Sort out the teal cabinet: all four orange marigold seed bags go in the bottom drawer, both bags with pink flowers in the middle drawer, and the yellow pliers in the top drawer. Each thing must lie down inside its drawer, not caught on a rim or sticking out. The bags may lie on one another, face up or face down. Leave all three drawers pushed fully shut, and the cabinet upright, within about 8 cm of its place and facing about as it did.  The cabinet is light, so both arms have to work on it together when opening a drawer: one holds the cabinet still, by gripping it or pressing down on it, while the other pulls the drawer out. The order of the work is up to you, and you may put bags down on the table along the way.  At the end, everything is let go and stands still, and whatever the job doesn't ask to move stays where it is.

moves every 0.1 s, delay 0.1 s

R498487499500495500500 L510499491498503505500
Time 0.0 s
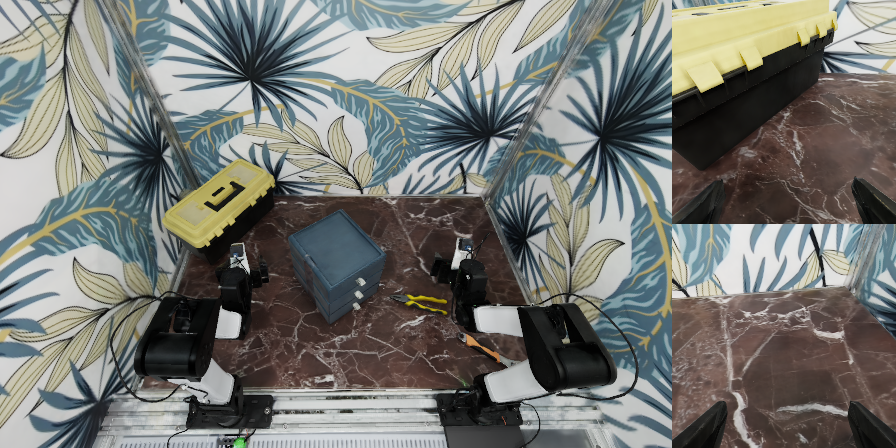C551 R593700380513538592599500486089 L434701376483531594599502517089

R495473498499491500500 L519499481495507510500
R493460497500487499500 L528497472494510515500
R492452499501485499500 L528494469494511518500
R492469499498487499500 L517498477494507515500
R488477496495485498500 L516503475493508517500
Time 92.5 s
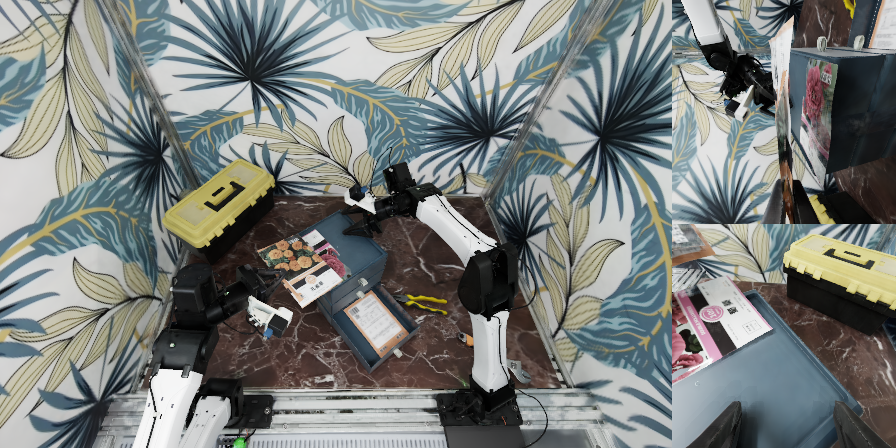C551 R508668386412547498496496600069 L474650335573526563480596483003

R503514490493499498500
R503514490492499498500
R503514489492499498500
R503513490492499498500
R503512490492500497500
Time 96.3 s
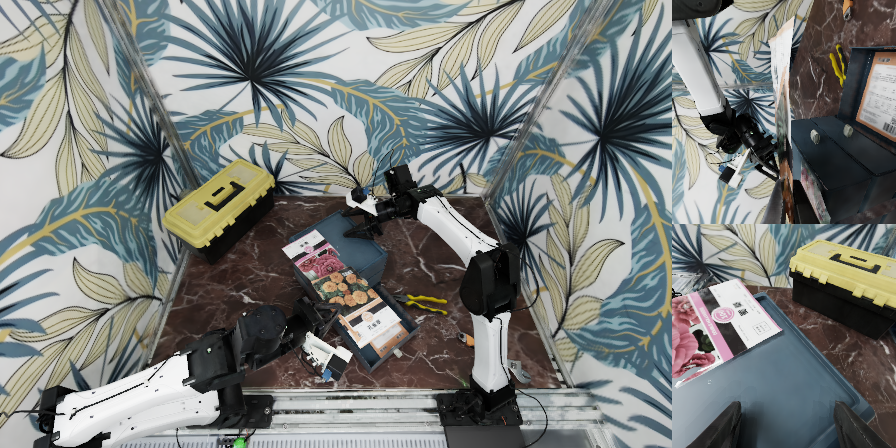C551 R508668384411545495493497600069 L506655316578531555479595477003

R502511500496502496500 L524496500498491491498
R502511500496502496500 L525498499497491488498
R502511500495502496500 L528501497496493487498
R503511500496502496500 L526514497494494487498
R503511500496502496500 L520523502492494486498
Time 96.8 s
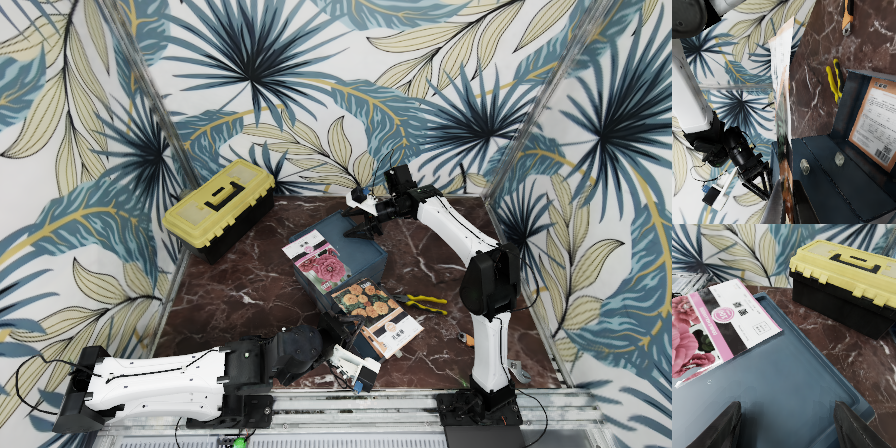C551 R508668384411545495493497600069 L518661312576532557483594471003

R502511500496502496500 L513518504493494486498
R502511500496502496500 L510518506493495485498
R502511500496502496500 L510518507493496484498
R502511500496502496500 L508513506494497486498
R502511500495502496500 L508516506493498487498
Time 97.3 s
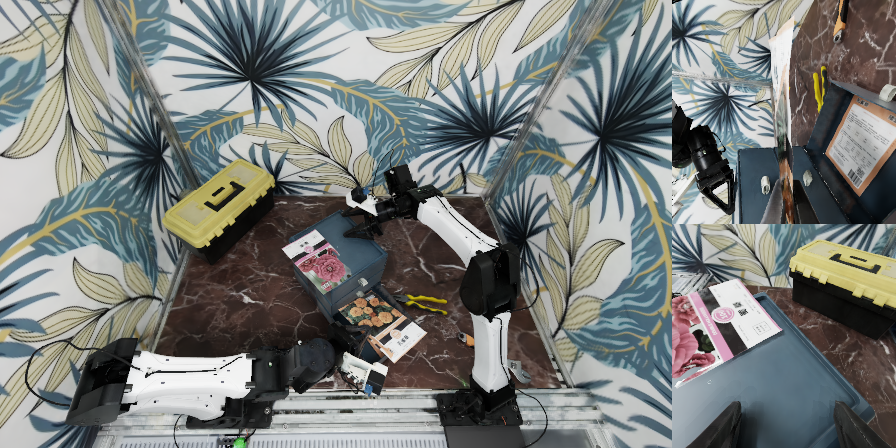C551 R508668384411545495493497600069 L521674313575531558491592462003

R503511500495502496500 L509514506493498485498
R503511500496502496500 L509521509492498484498
R502511500496502496500 L509526510491498485498
R502511500496502496500 L510521515491498485498
R502511500496502496500 L512514519491498484498
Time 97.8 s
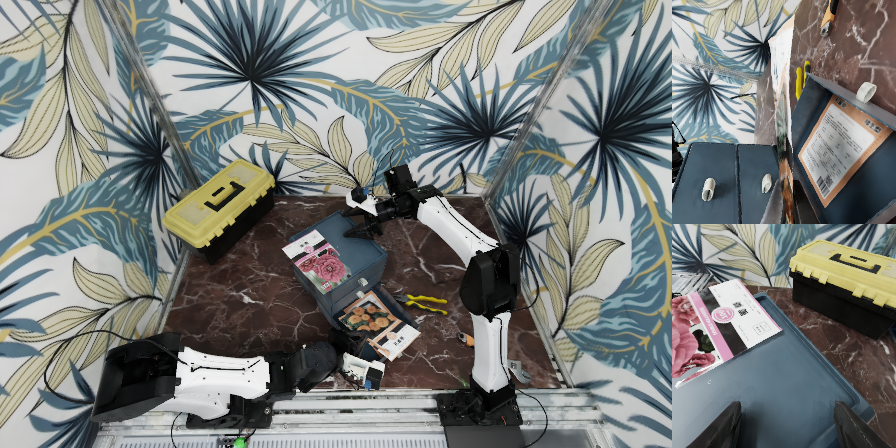C551 R508668384411545495493497600069 L522691316574533558499587451002

R503511500496502496500 L511510522495499487498
R502511500496502496500 L510510522498500490498
R502511500496502496500 L508508520502502495498
R502511500496502496500 L506507518506503499498
R503511500496502496500 L505503516509505503498
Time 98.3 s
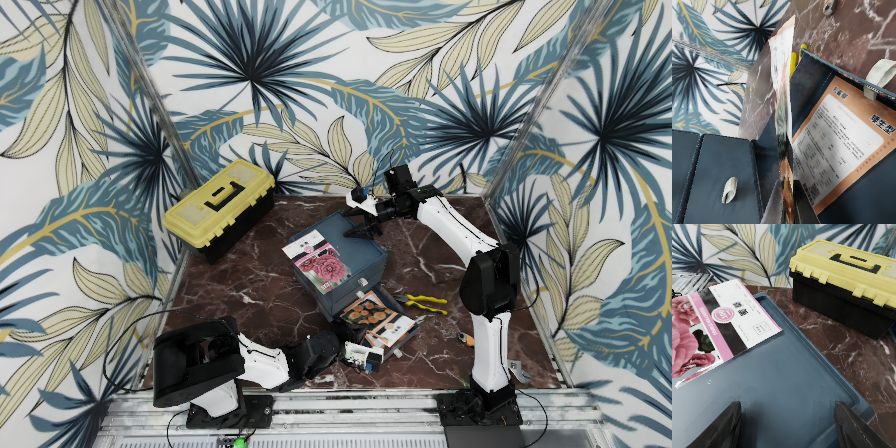C551 R508668384411545495493497600069 L523702325573535559505583445002

R503511500495502496500 L505502515510506506498
R503511500496502496500 L506502513511507509498
R502511500496502496500 L507502513511507510498
R502511500496502496500 L507504510511508511514
R502511500496502496500 L506506508510509513505
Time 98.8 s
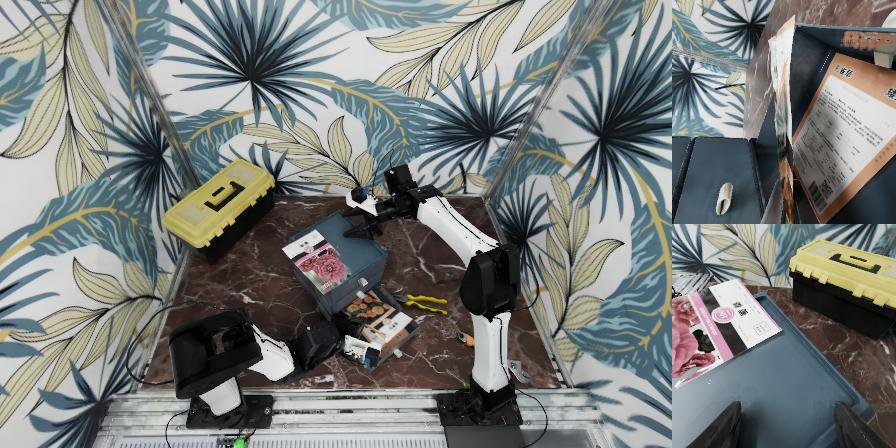C551 R508668384411545495493497600069 L523705331573536559495588452004

R502511500496502496500 L506508506509509514500
R502511500496502496500 L506508505508510515500
R503511500496502496500 L507506506507509514500
R502511500496502497500 L508506507507509514500
R502511500496502497500 L509505508506509514509
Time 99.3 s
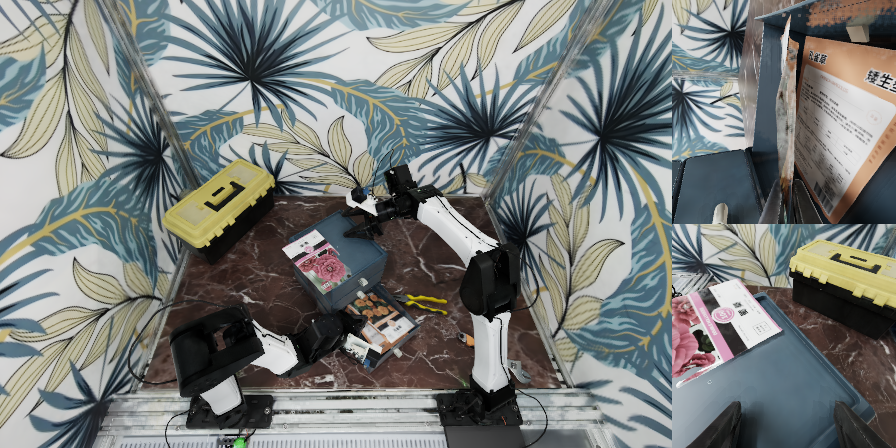C551 R508668384411545495493497600069 L524708332572543555477589461005

R502511500496502496500 L510505509505508515509
R502511501496502497500 L511506508502508515513
R502511501496502497500 L512507505500508516508
R502511501496502497500 L511507500496507517515
R501511500496502497500 L510508496493505517512
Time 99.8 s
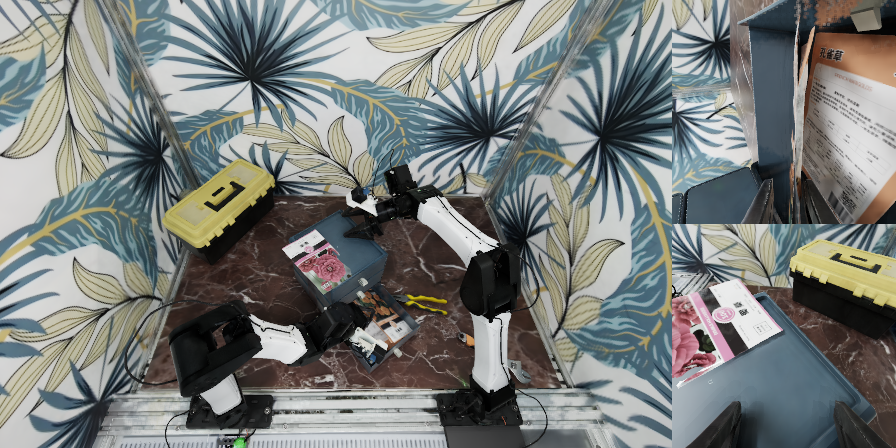C551 R508668383411545495493497600069 L529707336569551551462586466022

R501511500496501497500 L509508492491505517517
R502511500496502497500 L507508490490504517512
R502511501496502497500 L504511490488504517513
R501511501496502497500 L500514491487504517507
R501511500496501497500 L497518492486503517510
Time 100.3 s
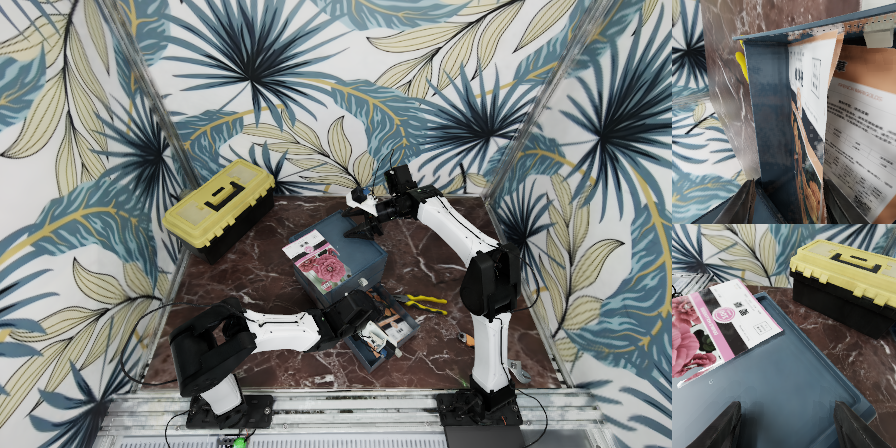C551 R508668383411545495493497600069 L533705336561565544448576461047

R501511500496501497500 L495519491485503517507
R502511501496502497500 L494519491485503517510
R501511501496502497500 L494518492485503516507
R501511500496501497500 L492519493486502516508
R501511500496501497500 L490521493487501515505
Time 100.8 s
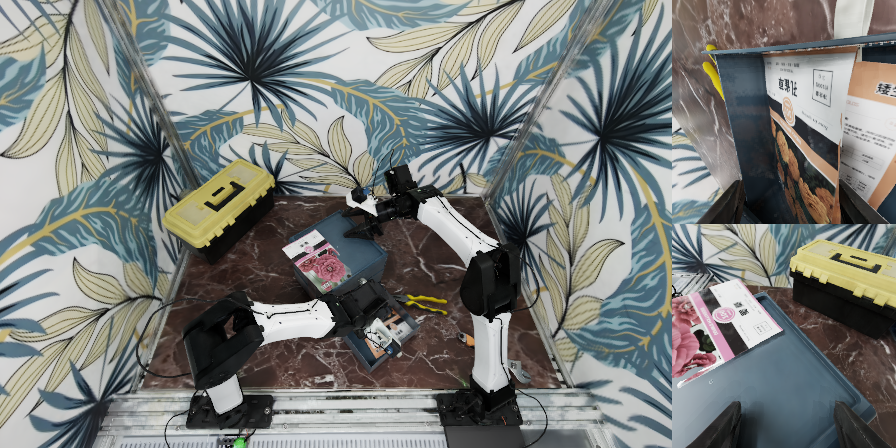C551 R508668383411545495493497600069 L534708334550580533435560453062

R501511501496502497500 L489521491487501515507
R501511501496502497500 L489520491487501515500
R501511501496501497500 L491517493487501514500
R502511501496502497500 L491515494487501513500
R501511501496502497500 L490514493487501513500
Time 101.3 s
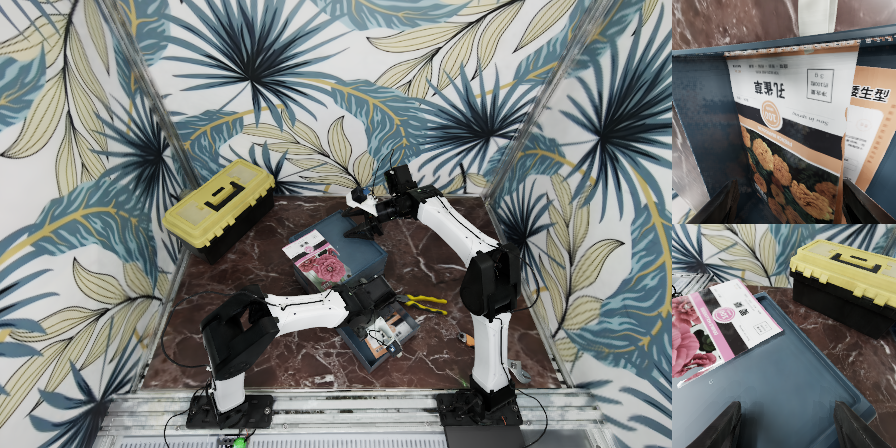C551 R508668383411545495493497600069 L533712333538590522427544447069

R501511500496501497500 L490514492486501513500
R501510501496501497500 L489500490489501510500
R502511501496502497500 L488486489492501508500
R501511501496501497500 L486472488501500505494
R501511501496501497500 L488461488510498502494
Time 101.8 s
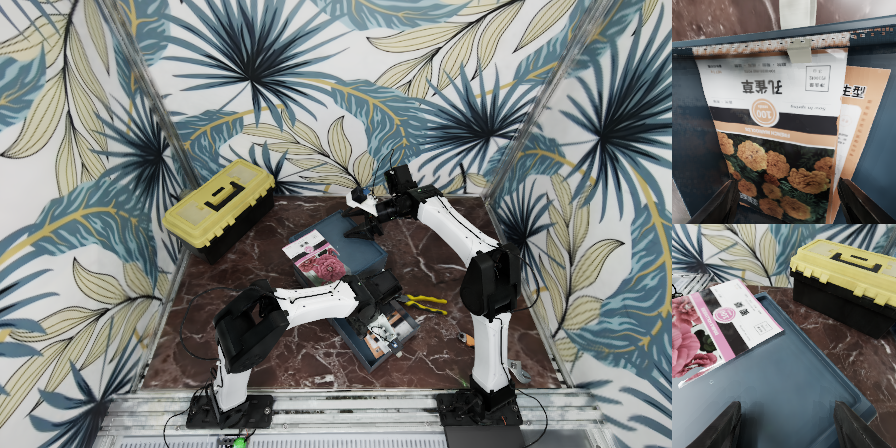C551 R508668383411545495493497600069 L531713333528595514423531444069

R501511501496501497500 L489453490518496500488
R501511501496501497500 L489456490523495500491
R500511501497501497500 L487464497524492501490
R500511501497501497500 L486469504525489500494
R501511501497501497500 L488468511526487498494
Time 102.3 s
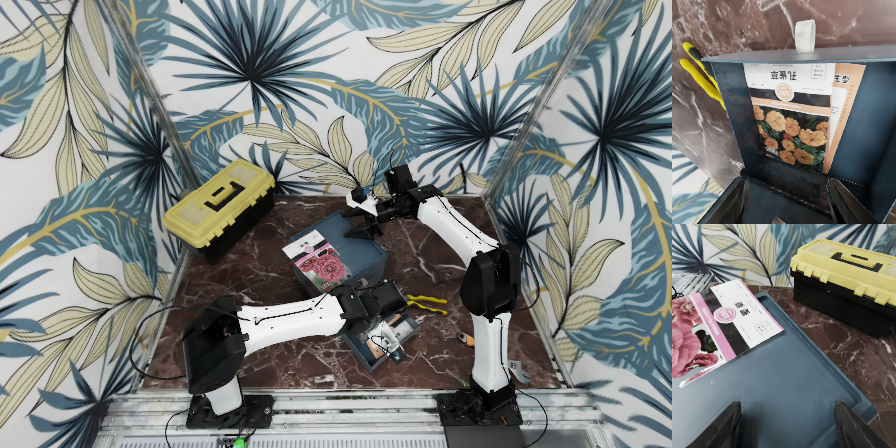C551 R508668383411545495493498600069 L529696327530588536426545450052

R501511502497502497500 L490465515526485495500
R501511502497501497500 L492462519526484493500
R501511502497501497500 L493461521526483492500
R501511502497502497500 L492462522525482491500
R501511502497501497500 L492461521525482490500
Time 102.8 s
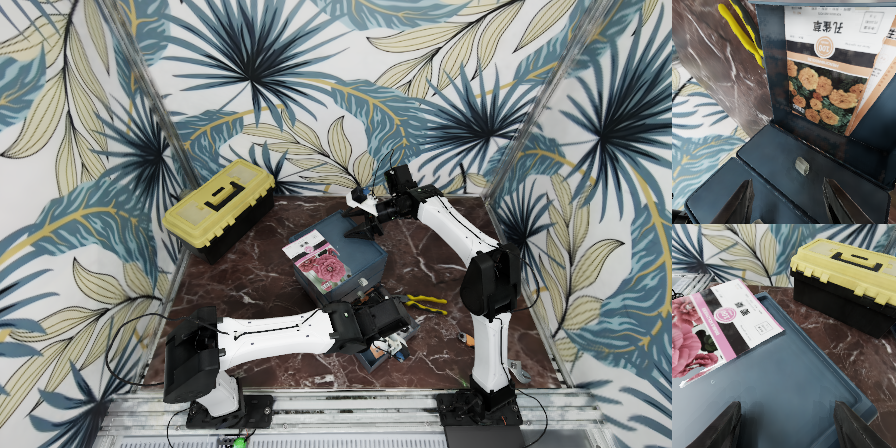C551 R508668383411545495493498600069 L527685331528572564436563456048

R501511502497501497500 L492464520523483491500
R501511502497501497500 L493466517521485491500
R500511502497501497500 L494475513515489494500
R500511502497501497500 L495483508510493496500
R501511502497501497500 L496488505506495497500
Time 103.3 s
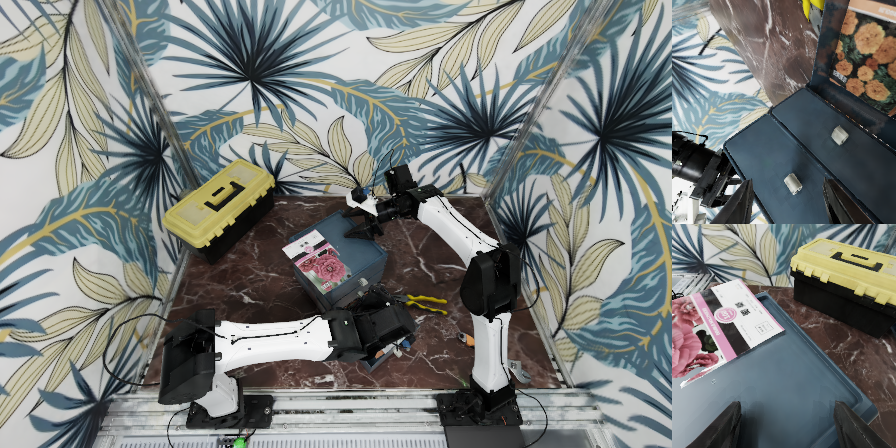C551 R508668383411545495493498600069 L526676336522554581448577463048

R501511502497501497500 L496491503504497498500
R501511502497501497500 L497493502503498499500
R500511502497501497500 L497493501503498499500
R500511502497501497500 L497494501
R500511502497501497500 L498496500
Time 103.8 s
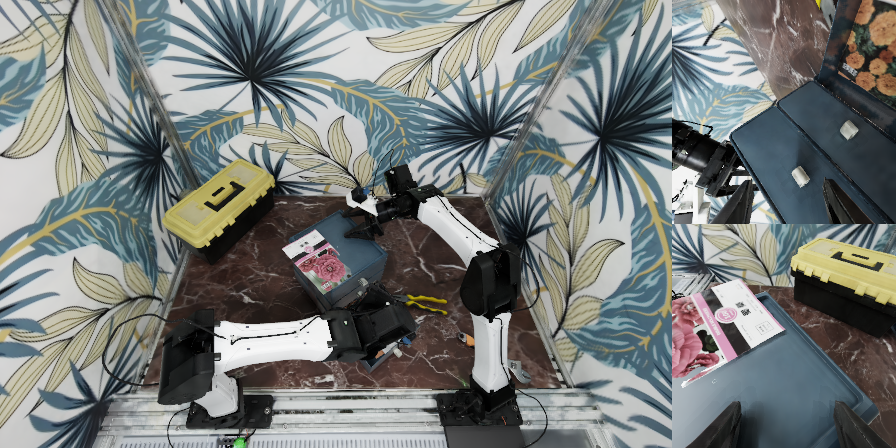C551 R509668383411546495493498600069 L526674337521550584451579465048

R501511503497501497500 L499498500
R501511503498502497500
R500511503498501497500
R500511503498501498500
R500511503498501498500
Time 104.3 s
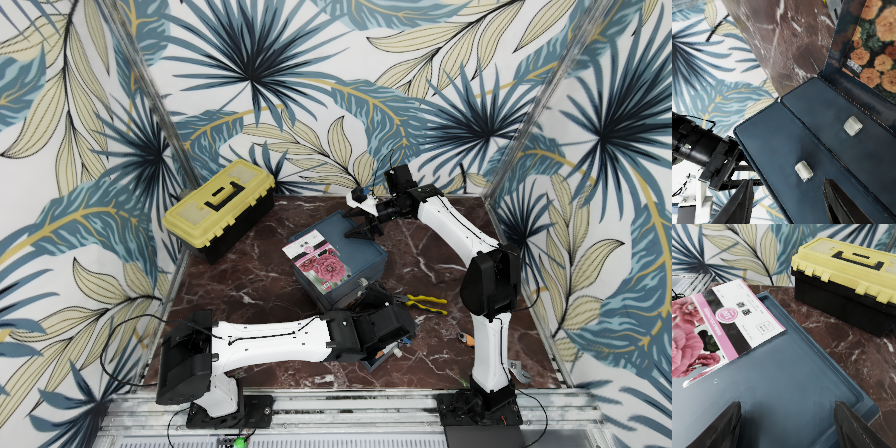C551 R509668383411546495493499600069 L525673337520549585451580465048

R500511503498501498500 L497507506
R500511503498501498500 L495512512
R500511503498501498500 L494513513
R500511503498501498500 L496509514499501500493
R500511503498501498500 L499505513499502499493
R500511503498501498500 L500504511
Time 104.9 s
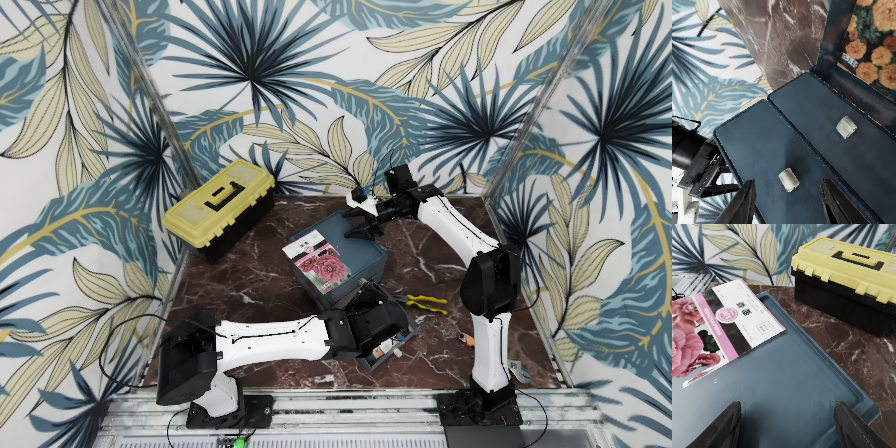C551 R509668383411546495493499600069 L523677340518549585451580464045

R500511503498501498500 L499504509
R500511503498501498500 L501503506
R500511503498501498500 L501501506
R499511503498501498500 L500501507
R499511503498501498500 L498502509
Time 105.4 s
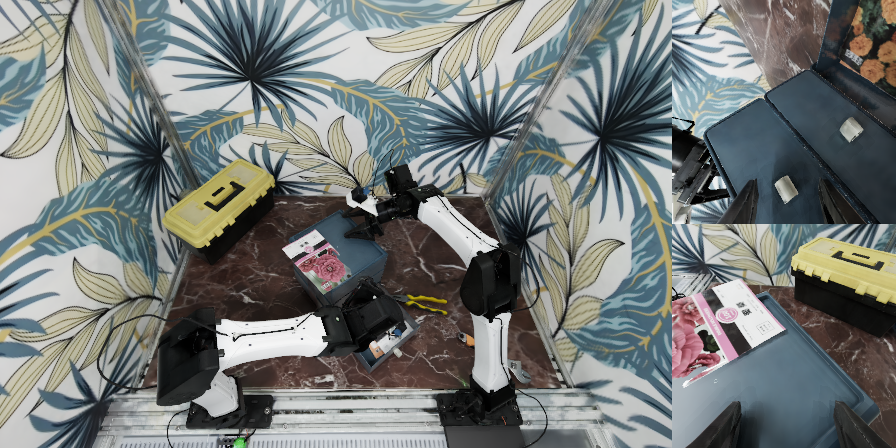C551 R509668383411546495493499600069 L522678343519549585452580464042

R500511503498501498500 L498502507
R500511503498501498500 L500501505
R500511503498501498500 L502500502
R500511503498501498500 L502500502499503500460
R500511503498501498500 L502501501499502500460
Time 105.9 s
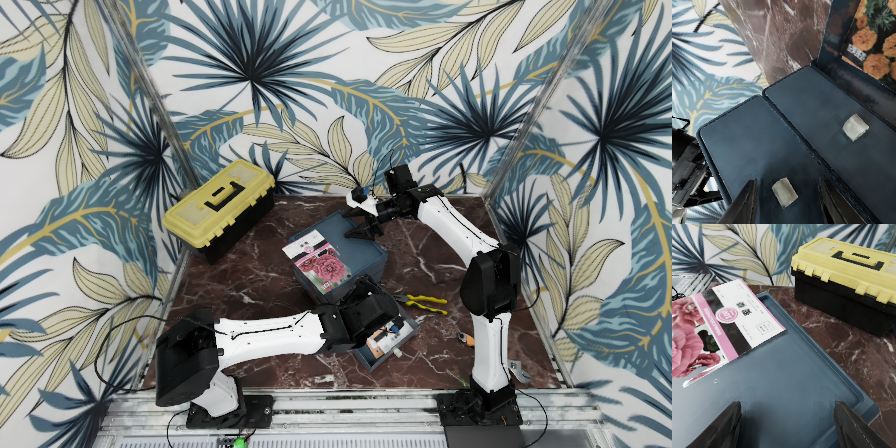C551 R509668383411546495493499600069 L521679345519549585452580464042

R500511503498501498500 L502501501499502501482
R500511503498501497500 L501502501499502502486
R500511503498501497500 L501502501499502502486
R500511503498501498500 L500502501499502502486
R500511503498501498500 L500502501
R500511503498501498500 L500502501
R500511503498501498500 L500502501
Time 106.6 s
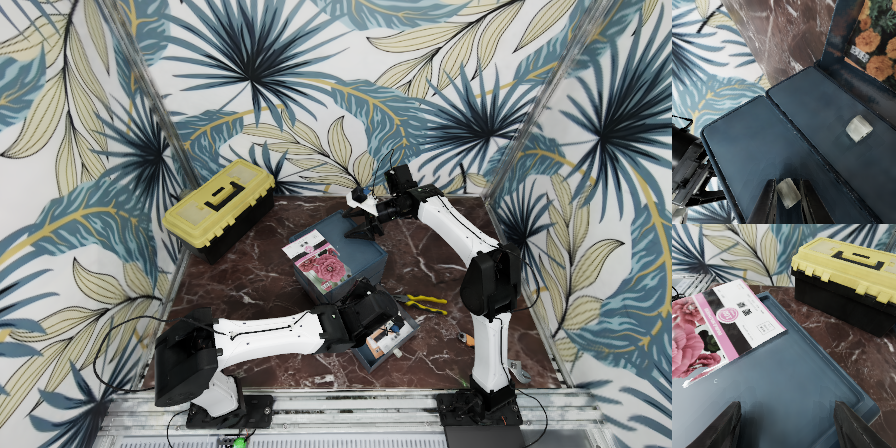C551 R509668383411546494493499600069 L521678345520549585453581465015

R500511503498501498500 L500502501
R500511503498501498500 L500502501
R500511503498501498500 L500502501
R500511503498501498500 L500502500
R500511503498501498500 L500502500
R499511503498501498500 L500502500
R499511503498501498500 L500502500
R500511503498501498500
R500511503498501498500
R500511503498501497500
R500513503498501498500 L508502489
R500516503498501498500 L517502477
R500516503498501498500 L525502466
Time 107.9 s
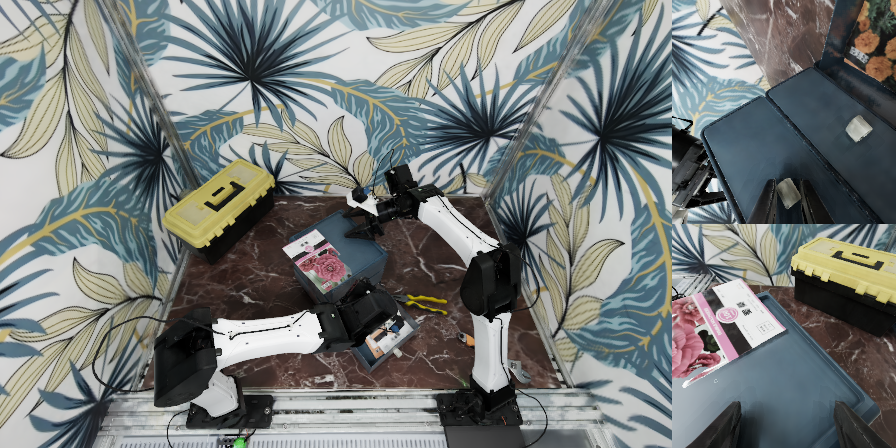C551 R509668383411546494493499600069 L521678345521549585452581465015

R500516503498501497500 L530502458
R500516503498502497500 L522502467
R500516503498502496500 L522502468
R499516503498502496500 L523502466
R500516503498502496500 L520503470
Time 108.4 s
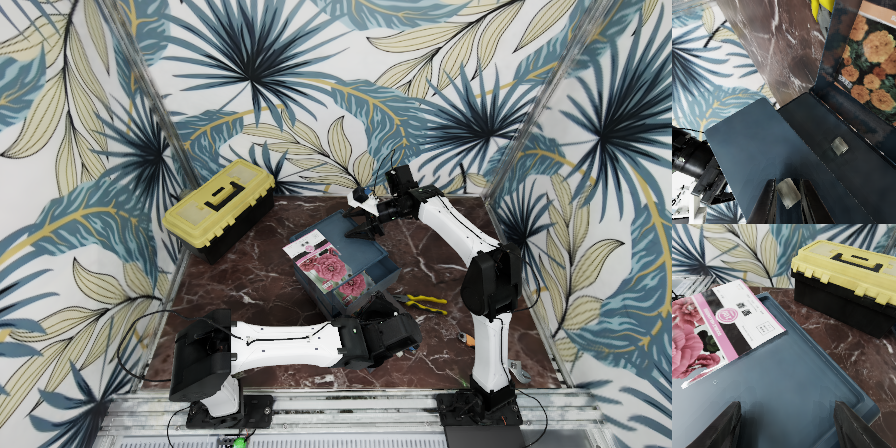C551 R509668383411545494493499600069 L530678334520549585451580465015

R500516503498502496500 L521502466
R500516503498502496500 L523502463
R500516503498502496500 L520503468
R500516503498502496500 L521503465
R500516503498502496500 L521503463
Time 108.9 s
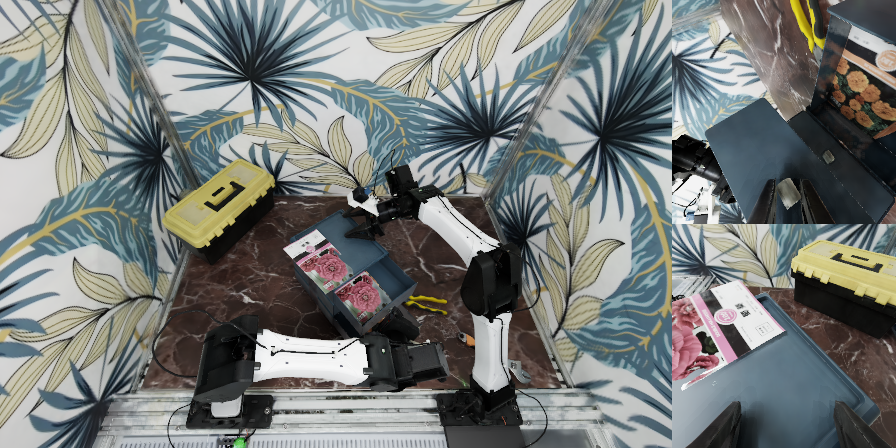C551 R509668383411545494493499600069 L538678325520549585451580465015

R500516503498502496500 L518503467
R500516503498502496500 L517503466
R500516503498502496500 L517503466
R500516504498502496500 L513503472
R500516504498502496500 L506503480
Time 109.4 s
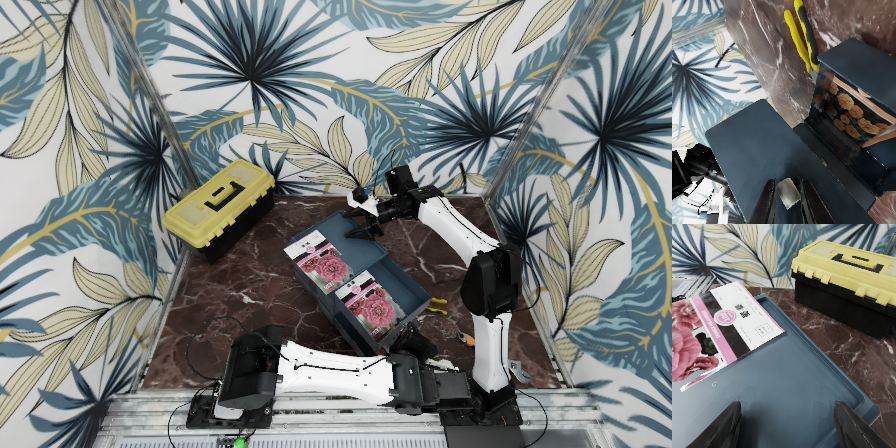C551 R509668383411544494493499600069 L547678314520549585452580465015

R500516504498502496500 L500503488
R501516504498502496500 L499502490
R501516504498502496500 L499502490500500500522
R501516504498502496500 L499502490500499500522
R501516504498502496500 L499502491501499500518
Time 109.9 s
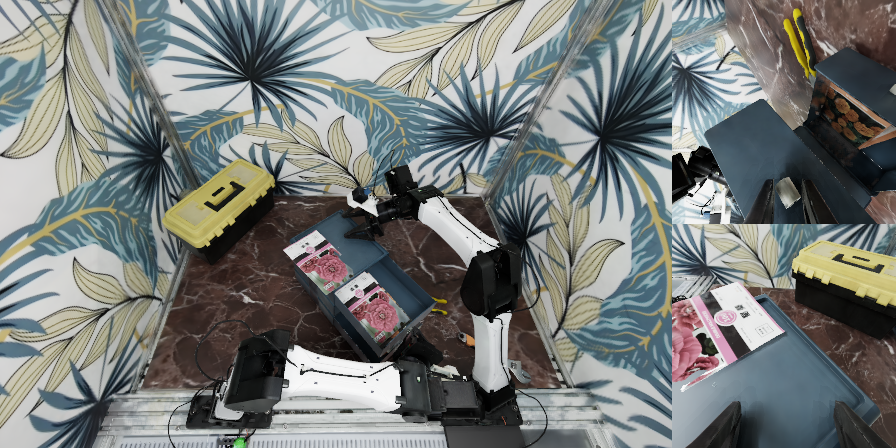C551 R509668383411544494493499600069 L547679312520550584450579465027

R501516504498502496500 L501500496501498497500
R501516504498502496500 L501498501502498496500
R501516504498502496500 L501495503502498496500
R501516504498502496500 L501483496500499497508
R501516504498502496500 L500471489499500498508
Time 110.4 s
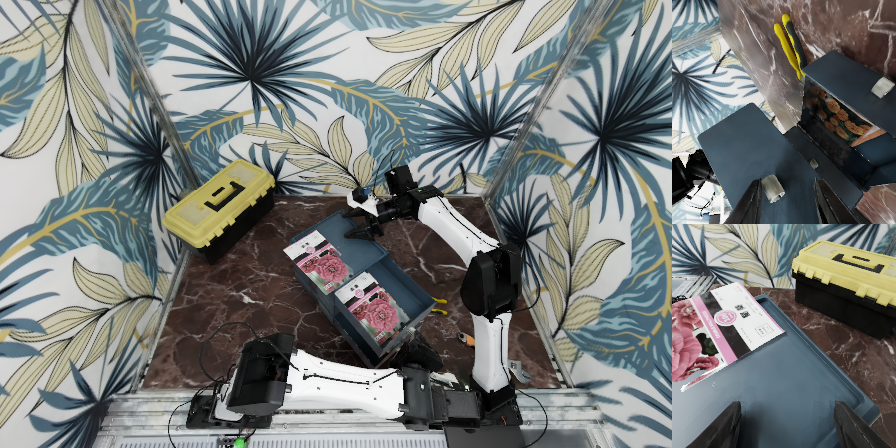C551 R509668383411544494493499600069 L547680309520551584449578464037

R501516504498502496500 L498458489493503500508
R501516504498502496500 L493457492487507503500
R501516504498502496500 L489473497488506506500
R501516504498502496500 L484475501485509508500
R501516504498502496500 L481472505482511508500
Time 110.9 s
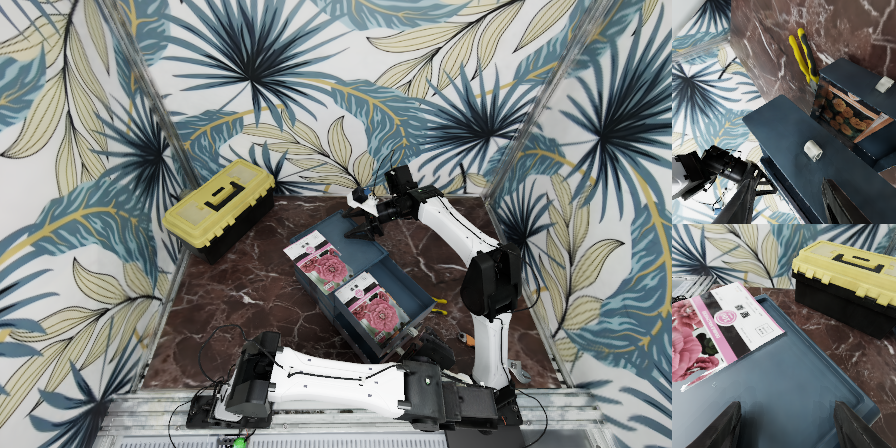C551 R509668383411544494493499600069 L549667306524558578450576459046

R501516504498502496500 L479472511478513507507
R501516504498502496500 L478472513476514505507
R501516504498502496500 L476483515476515505507
R501516504498502496500 L477493515475517506500
R501516504498502496500 L478503516475519506507
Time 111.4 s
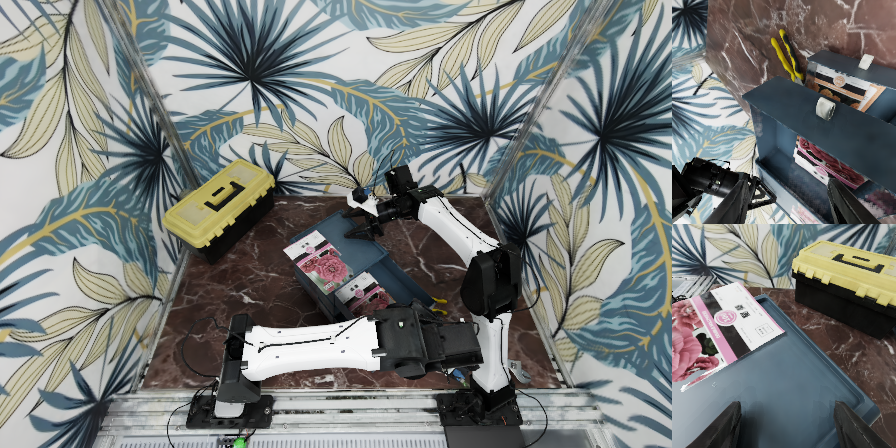C551 R509668383411544494493499600069 L542659314525577559442561446055

R501516504498502496500 L480505515475519505505
R501516504498502496500 L487500505481517502500
R501516504498502496500 L490498501483517500506
R501516504498502496500 L493497500485516499506
R501516504498502496500 L493499502486514499500
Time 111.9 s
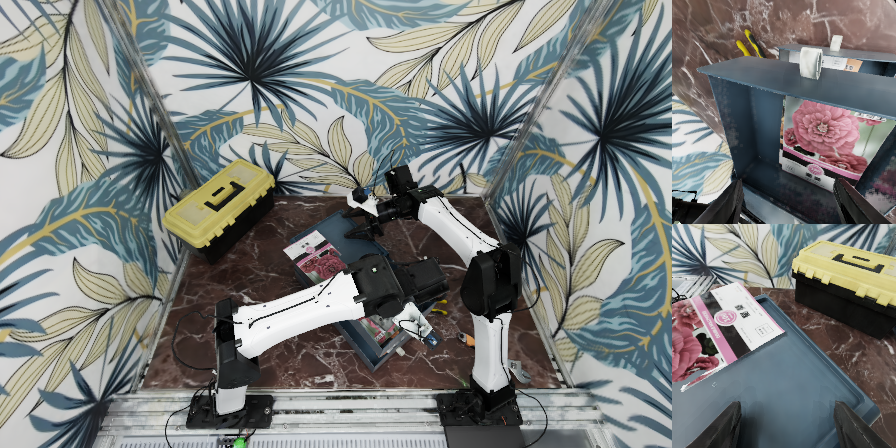C551 R509668383411544494493499600069 L534663324523590536432542440064

R501516504498502496500 L492499505488512499500
R501516504498502496500 L496501500491511499500
R501516504498502496500 L499503497492510500500
R501516504498502496500 L500503497492510500500
R501516504498502496500 L500504500492509500500
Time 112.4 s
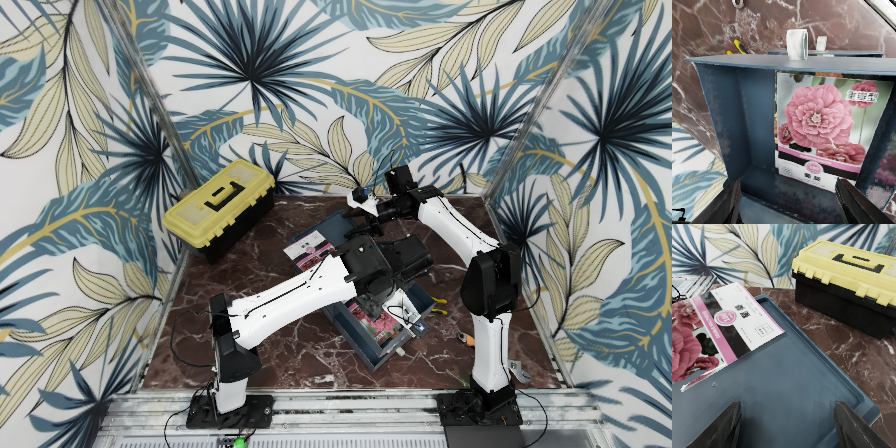C551 R509668383411544494493499600069 L531663327525593526428536440066

R501516504498502496500 L499505502492508500500
R501516504498502496500 L498505501493508500500
R501516504498502496500 L499504501493508499500
R501516504498502496500 L500502498494507499500
R501516504498502496500 L502501497495506498500
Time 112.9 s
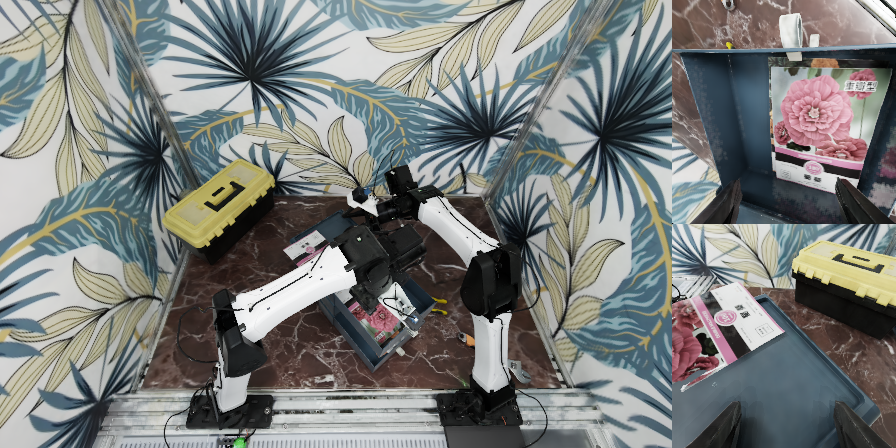C551 R509668383411544494493499600069 L530664330525595519426531441066

R501516504498502496500 L503500495496506498500
R501516504498502496500 L503500495497505499500
R501516504498502496500 L502500495497505499500
R501516504498502496500 L502500496497505499500
R501516504498502496500 L502501496497504499500
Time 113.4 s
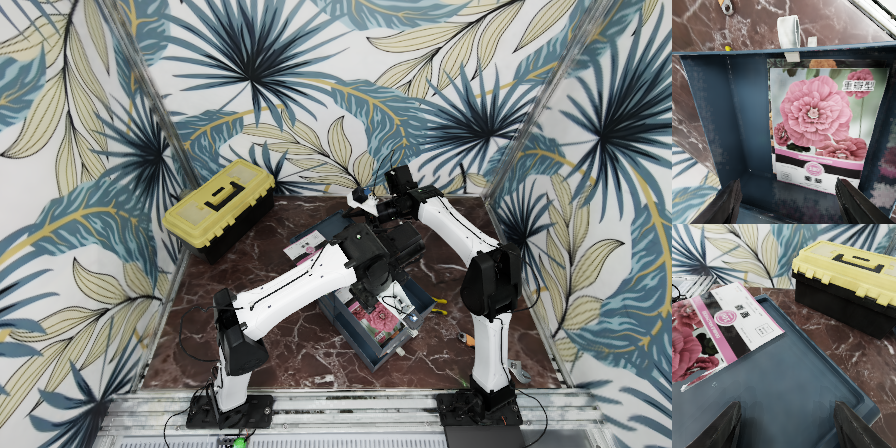C551 R509668383411544494493499600069 L530664330525595516424530442066

R501516504498502496500 L501501498498502499500
R501516504498502496500
R501516504498502496500
R501516504498502496500
R501516504498502496500
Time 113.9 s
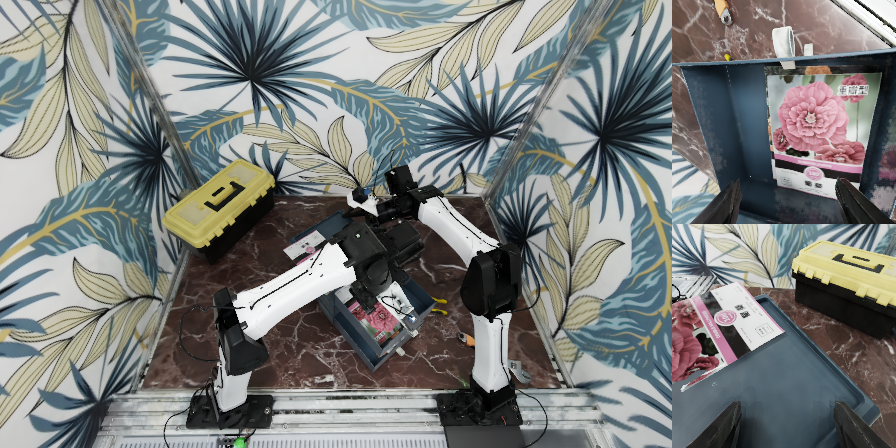C551 R509668383411544494493499600069 L530664329527595513423529443066

R501516504498502496500
R501516504498502496500 L495508501496499503506
R501516504498502496500 L491515502493498505506
R501516504498502496500 L489526502491498506500
R501516504498502496500 L490532499492498507500
R501516504498502496500 L494526496494500505500
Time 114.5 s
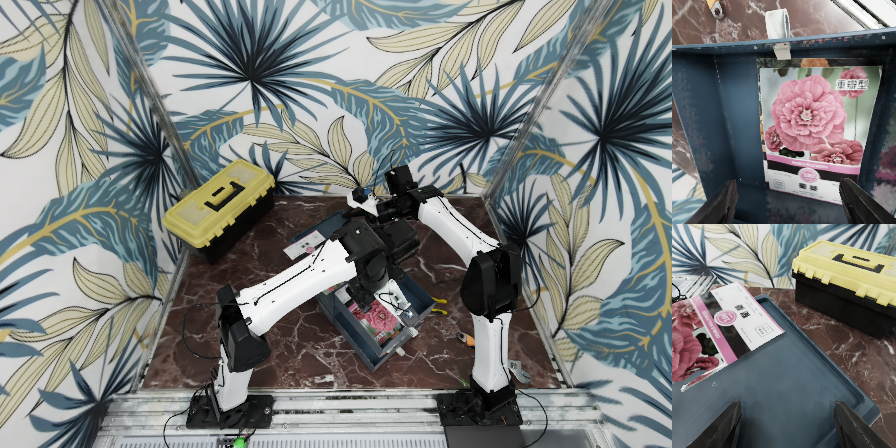C551 R509668383411544494493499600069 L528669331523597509424523440071

R501516504498502496500 L499522497497501502500
R501516504498502496500 L502519498
R501516504498502496500 L501520499
R501516504498502496500 L501509500
R501516504498502496500 L502503501501500497500
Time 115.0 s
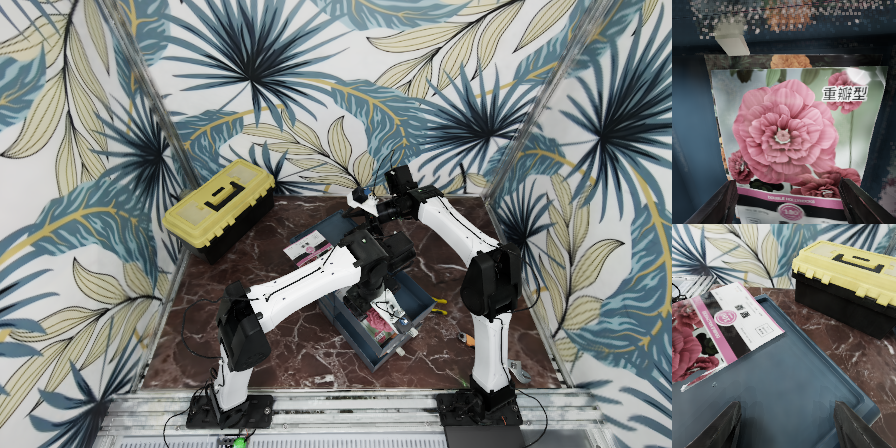C551 R509668383411544494493499600069 L526680329517599503422515439071

R501516504498502496500 L502501500501500497500
R501516504498502496500 L500503499
R501516504498502496500 L499501498
R501516504498502496500 L499502499
R501516504498502496500 L500505499
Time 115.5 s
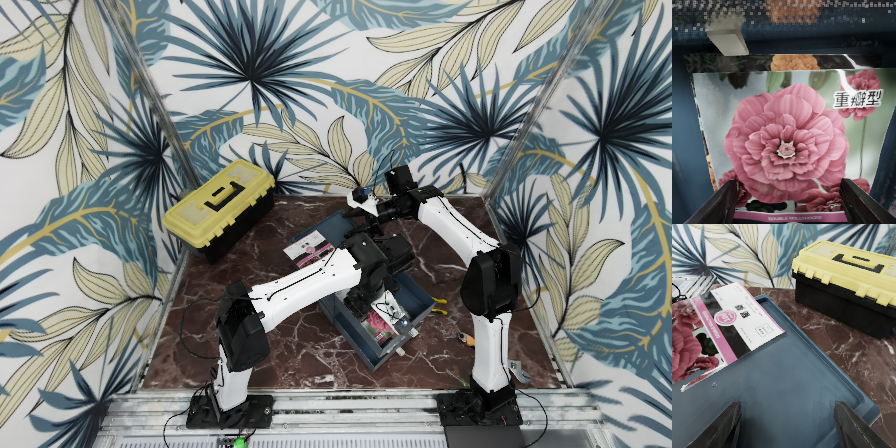C551 R509668383411544494493499600069 L527682330518598503423516439071

R501516504498502496500 L500507499
R501516504498502496500 L500509500
R501516504498502496500 L500509500
R501516504498502496500 L500509500
R501516504498502496500 L500509500
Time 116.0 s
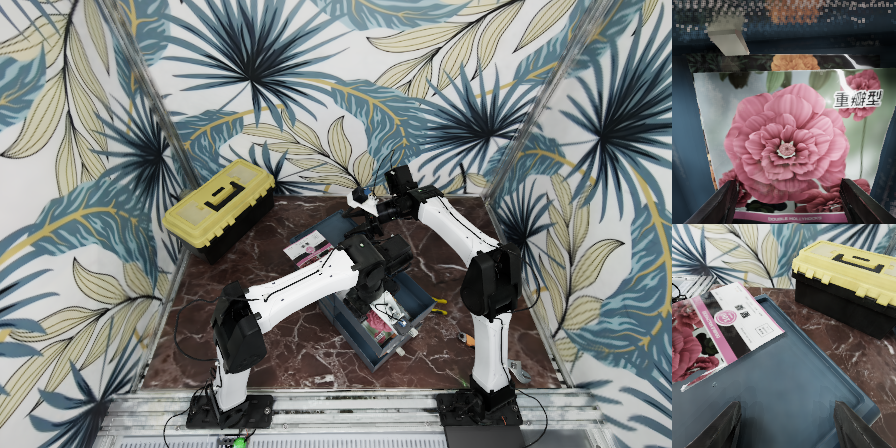C551 R509668383411544494493499600069 L527682330520598504423518439071

R501516504498502496500 L500509500
R501516504498502496500 L500509500
R501516504498502496500 L500509500
R501516504498502496500 L500509500
R501516504498502496500 L500509500
R501516504498502496500 L500508500
R501516504498502496500 L500509500
R501516504498502496500 L500508500
R501516504498502496500 L500508500
R501516504498502496500 L500509500
R501516504498502496500 L500509500
R501516504498502496500 L500509500
R501516504498502496500 L503509502
R501516504498502496500 L507509505
R501516504498502496500 L510509507
R501516504498502496500 L512509509
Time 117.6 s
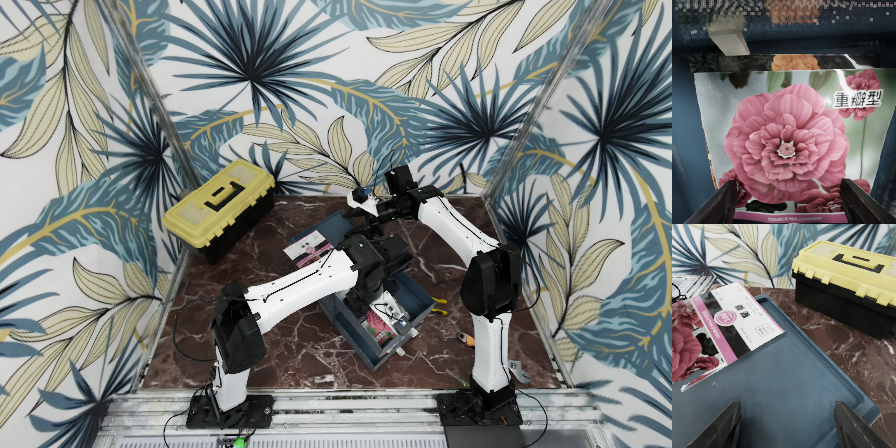C551 R509668383411544494493499600069 L527682330520598504423519439071

R501516504498502496500 L513509510
R501516504498502496500 L513509511
R501516504498502496500 L514510511
R501516504498502496500 L513510511
R501516504498502496500 L512510511
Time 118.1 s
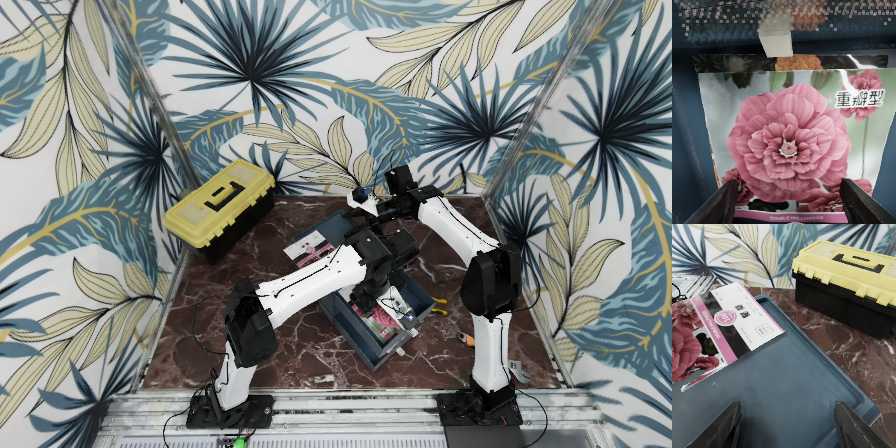C551 R509668383411544494493499600069 L531681333521598504423519439071

R501516504498502496500 L512510511
R501516504498502496500 L513510511
R501516504498502496500 L512511511
R501516504498502496500 L511511510
R501516504498502496500 L511511510
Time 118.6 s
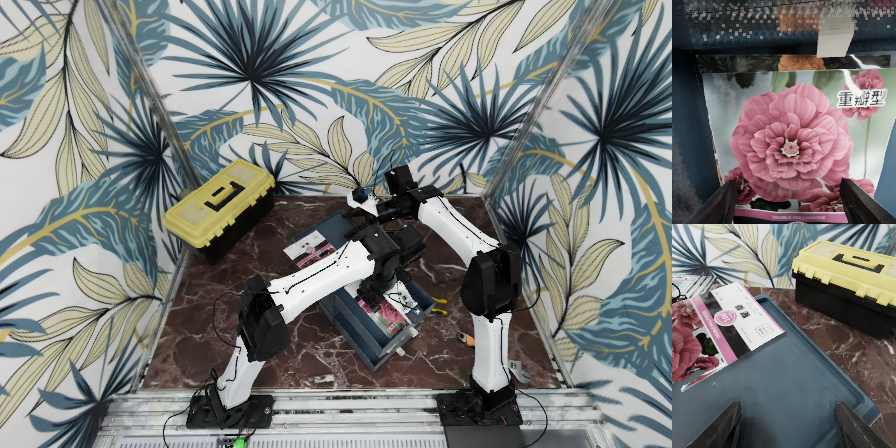C551 R509668383411544494493499600069 L535681336521598504423519439071

R501516504498502496500 L510508509
R501516504498502496500 L508505508
R501516504498502496500 L505500506500500502500
R501516504498502496500 L501494503
R501516504498502496500 L499489502501500501500
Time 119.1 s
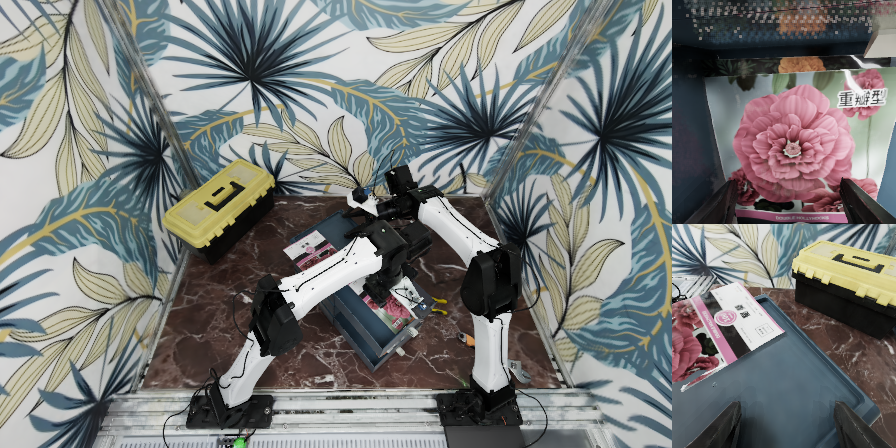C551 R509668383411544494493499600069 L539681339521598504423519439071

R501516504498502496500 L497484500
R501516504498502496500 L489487494
R501516504498502496500 L483493489
R501516504498502496500 L476498484499500503500
R501516504498502496500 L477489484
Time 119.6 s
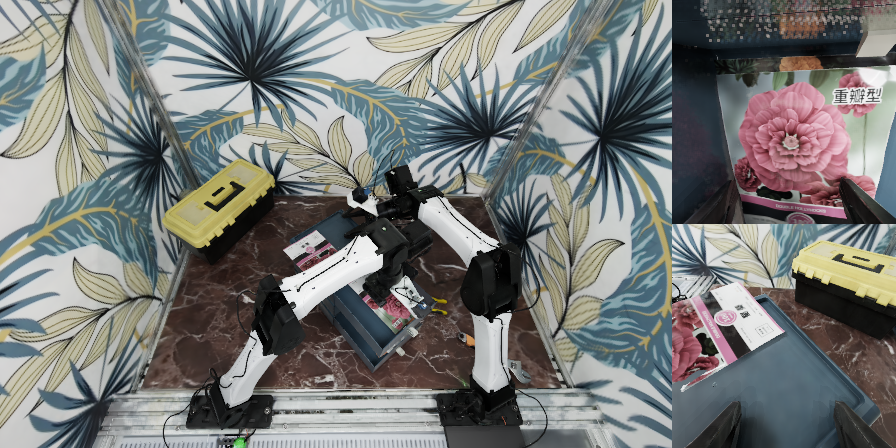C551 R509668383411544494493499600069 L537681337519598503423516439071

R501516504498502496500 L486482490503500497500
R501516504498502496500 L489484491503500497500
R501516504498502496500 L491486492503500497500
R501516504498502496500 L488489489
R501516504498502496500 L492486491503500498500
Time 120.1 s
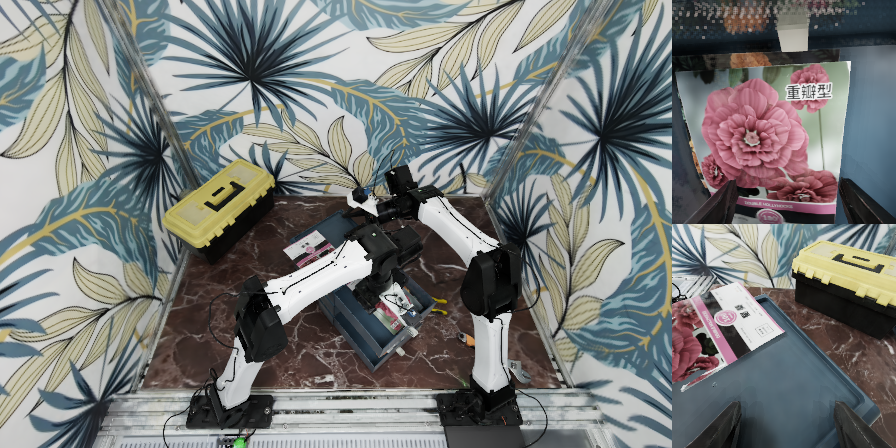C551 R509668383411544494493499600069 L531681333517598502422515439071

R501516504498502496500 L493485493503499497500
R501515504498502496500 L493486494503499498500
R501516504498502496500 L491488492
R501516504498502496500 L491487492502499498500
R501516504498502496500 L490487492503499498500
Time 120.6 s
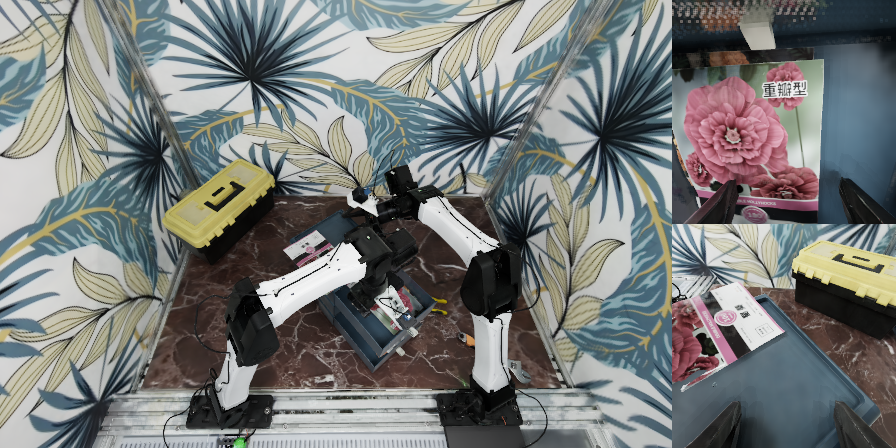C551 R509668383411544494493499600069 L528681332517598502422515439071

R501516504498502496500 L492486493503499498500
R501516504498502496500 L495486495503499498500
R501516504498502496500 L498487497503499498500
R501516504498502496500 L498488497
R501516504498502496500 L497489496
